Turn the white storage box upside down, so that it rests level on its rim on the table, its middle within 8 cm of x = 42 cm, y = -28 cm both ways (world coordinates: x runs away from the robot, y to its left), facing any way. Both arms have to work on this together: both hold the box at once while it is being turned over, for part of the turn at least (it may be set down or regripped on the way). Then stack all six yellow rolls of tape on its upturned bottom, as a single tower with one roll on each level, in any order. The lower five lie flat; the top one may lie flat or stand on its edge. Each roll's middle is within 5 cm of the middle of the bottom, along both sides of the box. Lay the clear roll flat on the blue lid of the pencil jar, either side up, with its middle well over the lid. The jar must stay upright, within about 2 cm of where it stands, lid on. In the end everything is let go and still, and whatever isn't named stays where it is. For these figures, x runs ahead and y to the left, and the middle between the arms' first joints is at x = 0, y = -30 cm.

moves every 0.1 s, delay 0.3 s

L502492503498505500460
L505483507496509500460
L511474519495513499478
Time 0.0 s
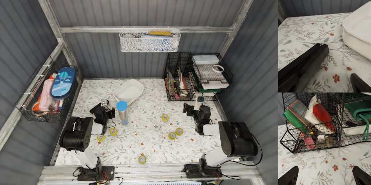C551 R594702388498536593599514496089 L440712386490546588599510506090

L513462533498515499500
L516465539498516499500
L519476536496517500500
L519487534493517500500
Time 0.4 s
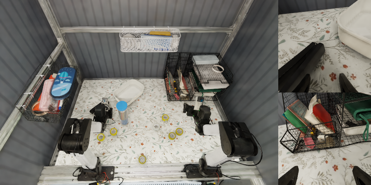C551 R594702388498536593599514496089 L442709390499552585600508496049

L519496534491517500500
L519497534491517500500
L519494535493517500500
L519493535494517500500
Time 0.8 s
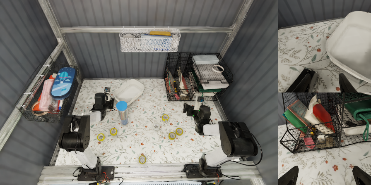C551 R594702388498536593599514496089 L447702401511554583598507483049

L519494535494517499500
L520495535494517499500
L520496535493517499500
L520497534493518499500
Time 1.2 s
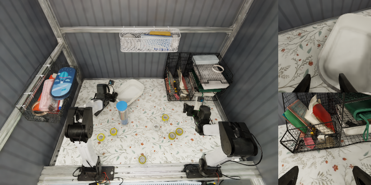C551 R594702388498536593599514496089 L454700415525561575594504466049

L520498531493517499500
L516500519495514499500
L514502513494513499500
L513503510494513499500
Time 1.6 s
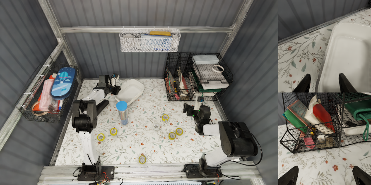C551 R594702388498536593599514496089 L459699428536565567588500452049

L513499515496512499500
L510500509497510499500
L508501505497509499500
L507501505498508499500
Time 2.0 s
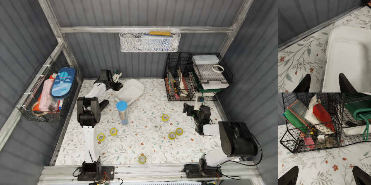C551 R594702388498536593599514496089 L462699434543568559583497444049

L507500508499508499500
L507500508499507499500
L507501507499507499500
L507501507498507499500
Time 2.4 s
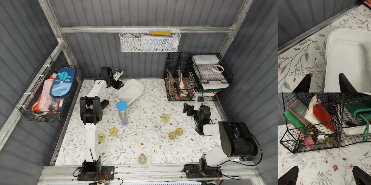C551 R594702388498536593599514496089 L463699436546570554579495439049

L506501505499507499500
L504501502499505499500
L503502498499504499500
L503500499500503499500
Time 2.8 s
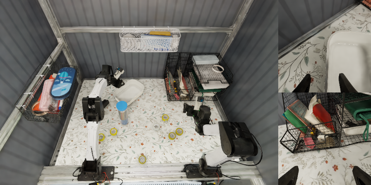C551 R594702388498536593599514496089 L464699439548571552577494436049

L503498502502503498500
L503497503502503498500
L502498503502502499500
L502498503
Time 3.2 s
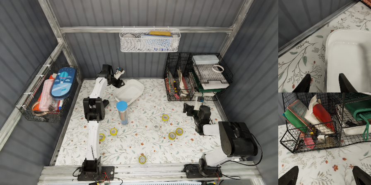C551 R594702388498536593599514496089 L465700438549572549576492435049

hold
hold
hold
hold
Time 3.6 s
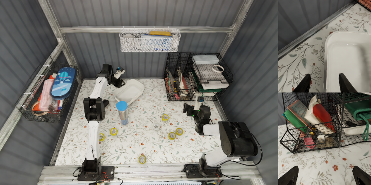C551 R594702388498536593599514496089 L465700439551571549574493433049

R499493499500500502500 L504509502500500499500
R498487497501499504500 L508517503499500499500
R495478495502499505500 L511526504499500498500
R492470493503499506500 L512534504498500498500
R489470492502498507500 L512535503497501498500
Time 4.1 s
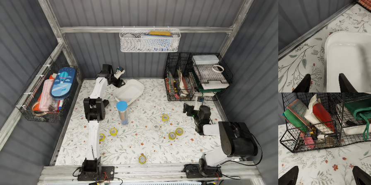C551 R594702388498537593599514496089 L465700440551571549574493433049

R486473491501498508500 L510530503498501497500
R481477492500498508500 L507517503
R478477492500498508500 L504505503
R478476493501498508500 L503499503501499499491
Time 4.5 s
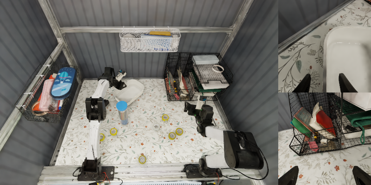C551 R593694386497534594598518497089 L468709440552571546573490432049

R481474493501500508500 L502499502501499499491
R481474493501501508500 L502499501501499499483
R481474493501501507500 L502499501501499499487
R481475493502502507500 L502500500500499499465
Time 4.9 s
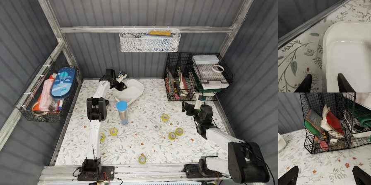C551 R586688382490533594597525501089 L469712440553571546573489432043

R482476493502502507500 L501498500500499500471
R481477493502502508500 L499500499500499501490
R482475493502503508500 L499503497
R481474494503503508500 L499503497
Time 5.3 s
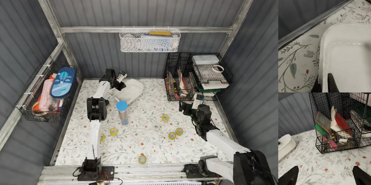C551 R577682379485532594595531504089 L469711442554569548573489432003

R481474494503503508500 L499503497
R482474494503503508500 L499503497
R482475494503503508500 L499503497
R481474494503503508500 L501493494
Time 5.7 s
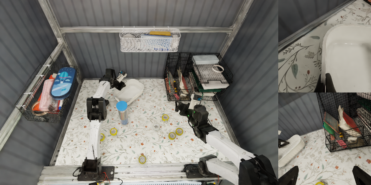C551 R570678377482530594593536506089 L469711441554569548573489432003

R481474494503503508500 L503483490
R481474494503504508500 L507474486496494496498
R481474494504504508500 L509464484496489491498
R481474495504504508500 L512455483496484487498
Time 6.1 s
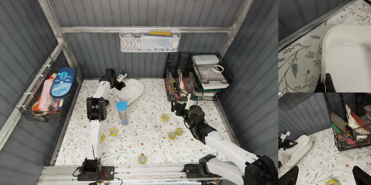C551 R560674374478528593590542508089 L469711441554570548573489433003

R482475496503504508500 L512446487498481485498
R481477497503504509500 L513439492502479483498
R480478497502504509500 L512432497505477482498
R479480497502504508500 L512428499506476482498
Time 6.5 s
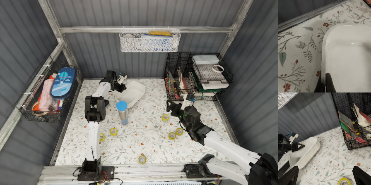C551 R553669371476525594588547510089 L472711432553572544578478442002

R479478498503503508500 L512426501507476482498
R479478498503503509500 L513427500507476481498
R479478499503503509500 L513431497507477481498
R477476500504503510500 L512433496506476481498
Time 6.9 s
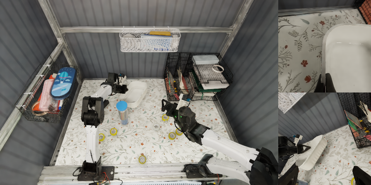C551 R544666369473523593584553511089 L477703424551569551586462465002

R476474500505503510500 L512434495506476481498
R476474501505503511500 L512434495507476481498
R476474502505503511500 L511434494507475480498
R476475505504503511500 L511434494507475480498
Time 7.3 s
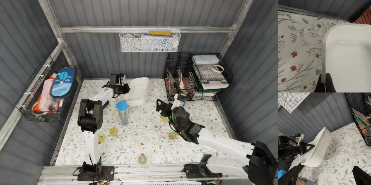C551 R536664368471522593582556512089 L482697419548566557586452483002

R477476506504503511500 L510435495507476481498
R484479505504503509500 L505441501509481484498
R487481505504503509500 L503444503509481485498
R489482506504503508500 L501449503508482485498
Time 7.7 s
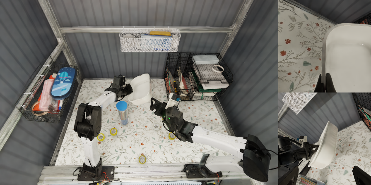C551 R527661368469519593578561513089 L487689412543563564581441504002

R488482507503502508500 L502450502508483486498
R492483505503502507500 L501451504509487488498
R494484505503501507500 L501450505510489489498
R494485506503501506500 L500451505510489490498
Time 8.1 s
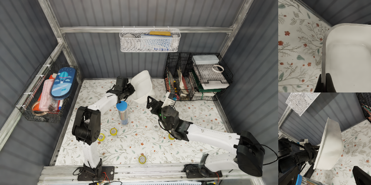C551 R523659369469516594576564514089 L490685409538562569573434519002

R493487507503501506500 L500453504510489490498
R493487508503501506500 L502453503510489490498
R494487509503501506500 L502454502509490490498
R495486508503500506500 L501454503510491490498
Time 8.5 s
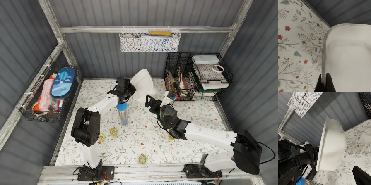C551 R520658371469514594574566514089 L492682407535561572566430527002

R495485506502500506500 L499455505510493492498
R497486504502500505500 L497458506510494494498
R498486503502500505500 L497459507511495495498
R498489503502500504500 L498459507511496495498
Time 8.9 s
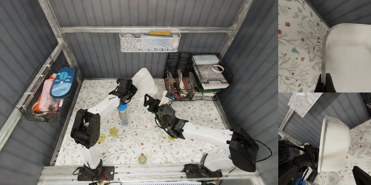C551 R519659372469513594573567515089 L493681406533560573561428532002

R498489503502500504500 L499459507511497495498
R499491503501500503500 L499459507511498495498
R499493502 L499461507510498496498
R500497501 L500468507509499496498
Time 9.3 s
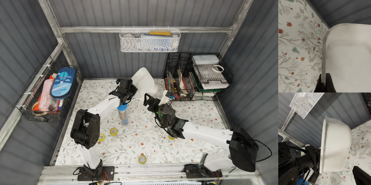C551 R518657373468512594571569515089 L493680406531560574560427533002

L501479507506499497498
L501489506504500498498
L500496504
L500500502
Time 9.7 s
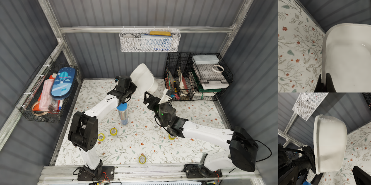C551 R518655373468510594569570516089 L493672407532553579557423528002

hold
hold
L500502501
L500502500
